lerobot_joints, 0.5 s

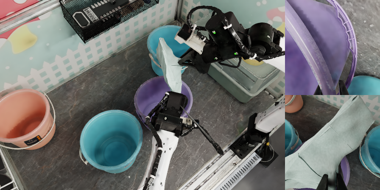R joints 30 82 105 -66 0 1, 313 -126 362, 64 36 -67, 49 -87 0, 9. L joints -56 93 81 -52 -9 77, 247 0 165, 39 -27 -88, -68 56 -47, 13. Camera 7 286 962, 41 -32 -86, -62 -79 0
{"right_j1.pos": 29.6, "right_j2.pos": 81.7, "right_j3.pos": 105.3, "right_j4.pos": -66.4, "right_j5.pos": -0.2, "right_j6.pos": 0.8, "right_grip.pos": 9, "left_j1.pos": -55.6, "left_j2.pos": 92.7, "left_j3.pos": 80.9, "left_j4.pos": -51.9, "left_j5.pos": -9.1, "left_j6.pos": 76.5, "left_grip.pos": 14}

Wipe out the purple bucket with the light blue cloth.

{"right_j1.pos": 31.3, "right_j2.pos": 80.3, "right_j3.pos": 88.7, "right_j4.pos": -54.9, "right_j5.pos": -1.8, "right_j6.pos": -0.7, "right_grip.pos": 0, "left_j1.pos": -56.0, "left_j2.pos": 91.7, "left_j3.pos": 78.7, "left_j4.pos": -45.7, "left_j5.pos": -8.8, "left_j6.pos": 77.2, "left_grip.pos": 0}
